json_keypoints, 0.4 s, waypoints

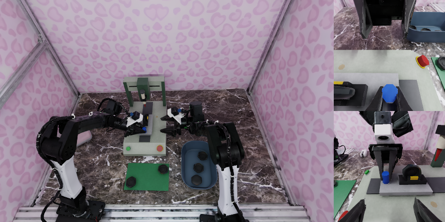R 395 -8 126, -10 99 -13, 100 10 -2, 67. L 374 92 96, 9 -88 -47, -99 -10 0, 19. Camera -123 -116 898, 62 10 -78, 12 -99 -3
{"right": {"points": [406.3, -126.7, 142.1, 351.1, -12.5, 126.9, 438.1, -4.1, 125.3]}, "left": {"points": [363.0, 197.6, 152.0, 354.4, 90.2, 95.8, 393.1, 94.2, 95.7]}}

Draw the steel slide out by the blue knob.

{"right": {"points": [406.2, -126.7, 142.1, 350.9, -12.5, 126.9, 438.0, -4.1, 125.2]}, "left": {"points": [308.0, 190.6, 152.6, 302.6, 84.1, 95.2, 335.7, 88.0, 94.5]}}
